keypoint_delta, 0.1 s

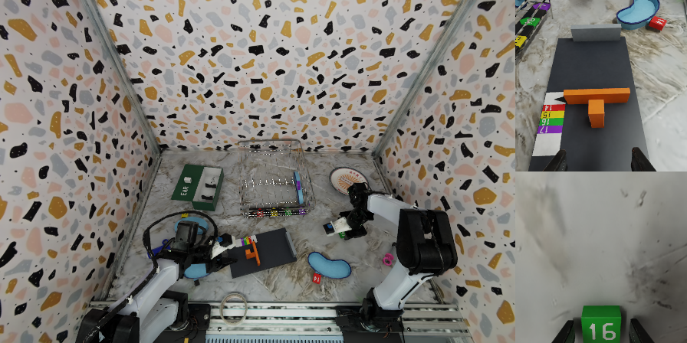R 365 854 396, -8 100 -3, -22 1 98, 40. L -75 782 285, 83 52 21, 25 -1 -97, 46. Camera 870, 1 77 64, 100 -2 0

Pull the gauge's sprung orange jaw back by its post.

R501468485489498484491501502 L500500500501500496499500504
